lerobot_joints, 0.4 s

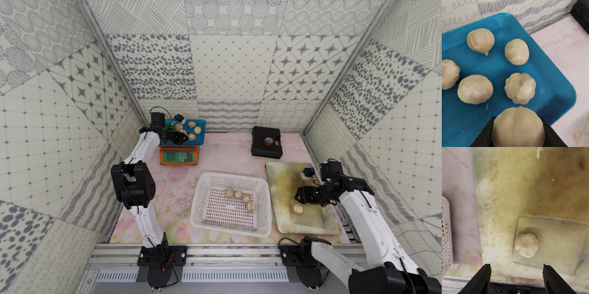R joints -11 63 55 -71 -9 -9, 198 -315 137, 20 11 -97, -1 -99 -12, 57. L joints 4 118 106 -40 28 28, 536 270 179, 58 -43 -69, -56 -83 6, 45. Camera -46 60 799, 63 0 -77, 0 -100 0
{"right_j1.pos": -11.0, "right_j2.pos": 62.6, "right_j3.pos": 54.8, "right_j4.pos": -71.3, "right_j5.pos": -8.7, "right_j6.pos": -9.4, "right_grip.pos": 61, "left_j1.pos": 4.3, "left_j2.pos": 117.8, "left_j3.pos": 106.0, "left_j4.pos": -40.0, "left_j5.pos": 27.7, "left_j6.pos": 27.6, "left_grip.pos": 48}

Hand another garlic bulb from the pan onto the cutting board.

{"right_j1.pos": -6.2, "right_j2.pos": 81.2, "right_j3.pos": 74.3, "right_j4.pos": -70.8, "right_j5.pos": -37.2, "right_j6.pos": 1.0, "right_grip.pos": 80, "left_j1.pos": -4.1, "left_j2.pos": 106.5, "left_j3.pos": 88.9, "left_j4.pos": -16.4, "left_j5.pos": 41.0, "left_j6.pos": 23.5, "left_grip.pos": 42}
